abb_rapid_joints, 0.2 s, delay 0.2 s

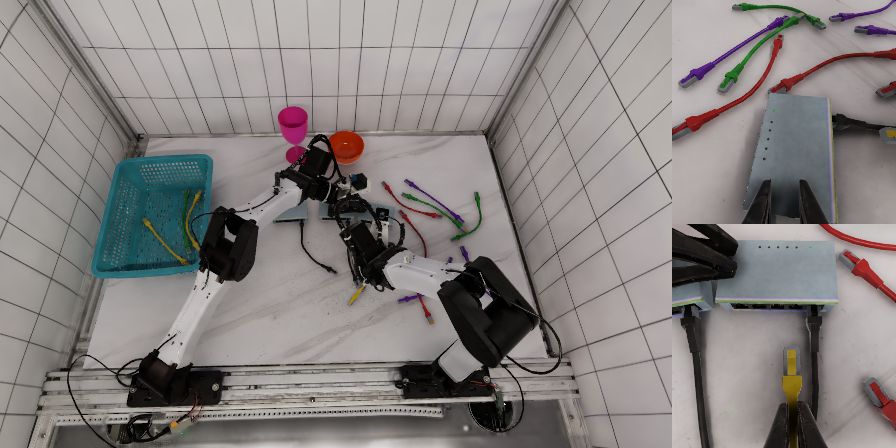R joints 37 94 43 -10 29 41, 325 -165 41, 62 -15 -77, -22 -98 2, 5. L joints -33 157 132 -28 50 47, 453 -138 37, -10 -85 -51, -99 12 -1, 16. Camera -81 -39 915, 48 -2 -88, -3 -100 1
T_ROB_R: MoveAbsJ [36.7,94.0,43.1,-10.4,29.5,41.0], vmax, fine, tool0;
T_ROB_R: g_MoveTo 5.2;
T_ROB_L: MoveAbsJ [-32.9,156.7,132.4,-28.3,50.3,46.6], vmax, fine, tool0;
T_ROB_L: g_MoveTo 16.0;

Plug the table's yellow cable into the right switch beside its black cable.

T_ROB_R: MoveAbsJ [36.3,93.6,43.3,-9.8,30.2,40.5], vmax, fine, tool0;
T_ROB_R: g_MoveTo 0.0;
T_ROB_L: MoveAbsJ [-33.0,157.4,132.3,-29.3,49.2,46.9], vmax, fine, tool0;
T_ROB_L: g_MoveTo 16.5;
